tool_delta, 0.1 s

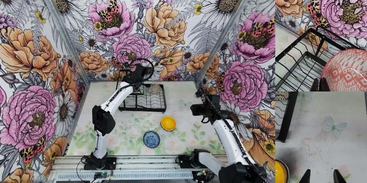R 387 682 426, -3 76 65, 100 -2 8, 32. L -51 576 632, -28 49 83, 86 -25 44, 4. Camera 892, 0 77 64, 100 0 0

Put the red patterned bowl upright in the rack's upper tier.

R498497505504497501501 L508481547517509491496
